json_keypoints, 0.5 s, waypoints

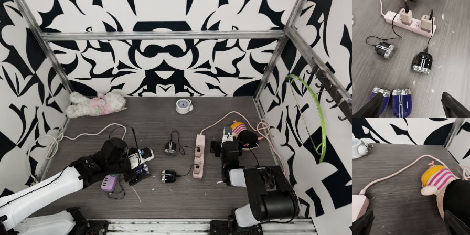R 371 -307 86, 90 -14 -40, -11 -99 11, 97. L 210 58 149, 32 -64 -69, -93 -35 -11, 77. Camera -132 -67 891, 63 0 -78, 0 -100 0
{"right": {"points": [262.4, -289.6, 134.2, 377.3, -249.1, 79.6, 364.4, -364.7, 92.2]}, "left": {"points": [170.9, 135.2, 232.6, 164.8, 41.2, 143.9, 254.8, 74.9, 154.7]}}

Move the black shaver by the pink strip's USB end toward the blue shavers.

{"left": {"points": [196.6, 74.5, 159.0, 165.9, -25.1, 82.7, 260.2, -18.9, 96.5]}}
